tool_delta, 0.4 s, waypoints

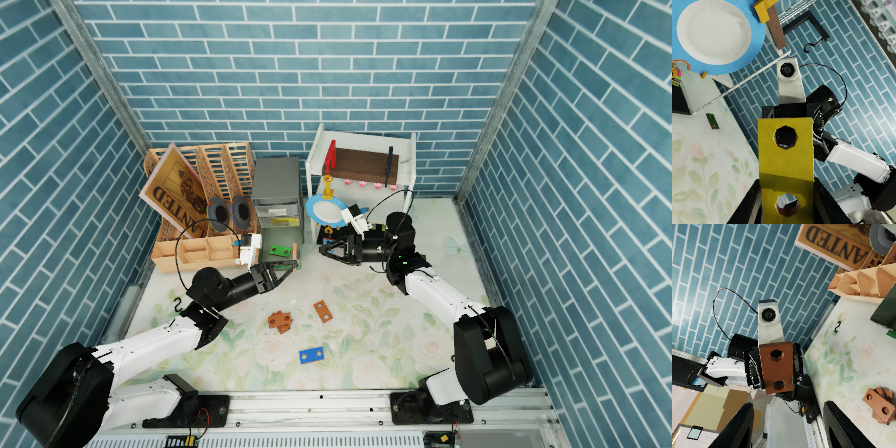R -23 613 421, -100 5 2, 5 89 45, 51. L -101 623 387, 90 -11 42, 12 -87 -48, 34. Camera 894, 0 77 64, 100 -1 0

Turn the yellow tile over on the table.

R475556397452495505501 L479416416566479510494
